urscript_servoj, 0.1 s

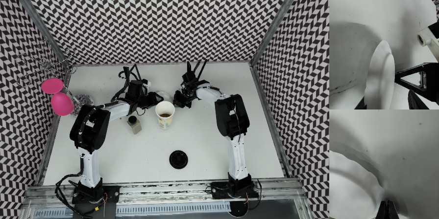R joints 19 130 95 -36 -30 34, 441 -63 13, 10 55 -83, -16 -82 -56, 0. L joints -23 119 72 7 30 -41, 447 19 56, 39 -72 -58, -11 -66 74, 42. Camera -88 5 927, 48 -1 -88, -3 -100 0
servoj([0.3345, 2.2693, 1.6618, -0.6356, -0.5188, 0.6016]) # right
rq_move(255) # right
servoj([-0.4040, 2.0821, 1.2507, 0.1168, 0.5249, -0.7215]) # left
rq_move(142) # left

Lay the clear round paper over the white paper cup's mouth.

servoj([0.3284, 2.2786, 1.6738, -0.6549, -0.5201, 0.5909]) # right
servoj([-0.4050, 2.0649, 1.2443, 0.1482, 0.5265, -0.7246]) # left
